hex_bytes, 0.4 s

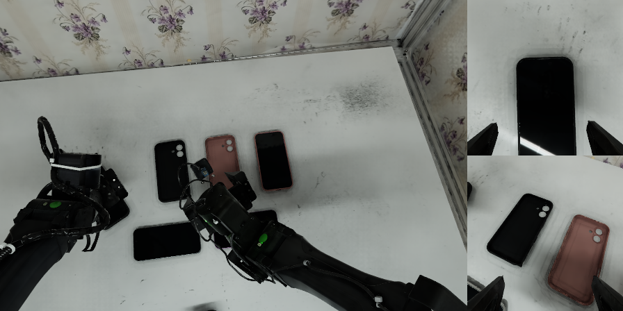R -53 685 197, -40 65 65, 83 -4 55, 92. L -311 712 191, -26 88 39, 82 -1 58, 92. Camera 761, 0 93 37, 100 0 0

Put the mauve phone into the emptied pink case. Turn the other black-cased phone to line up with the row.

6C385F6A2BA07DF5090007FF7FF800800800800000
